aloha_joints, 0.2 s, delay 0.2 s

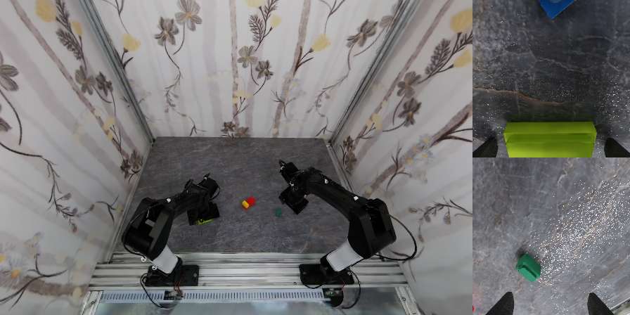R joints 24 91 66 -64 0 74, 251 -188 88, -1 1 -100, -77 -64 0, 59. L joints -25 93 50 -48 1 -44, 225 199 16, -2 0 -100, 30 -96 -1, 88. Camera -125 67 899, 63 -2 -77, -1 -100 1
[-0.432, 1.615, 0.864, -0.832, 0.023, -0.760, 0.93, 0.422, 1.596, 1.156, -1.120, -0.007, 1.291, 0.62]

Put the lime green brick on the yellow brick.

[-0.426, 1.620, 0.858, -0.813, 0.019, -0.768, 0.92, 0.422, 1.596, 1.156, -1.120, -0.007, 1.291, 0.63]
